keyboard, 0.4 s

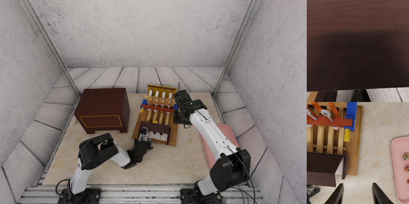R 149 665 459, 3 92 40, 99 2 -11, 45. L -54 837 466, 21 30 93, 97 5 -23, 0. Camera 881, -1 74 67, 100 1 0

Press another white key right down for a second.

L> a14 r29 s9 i3 e4 l2
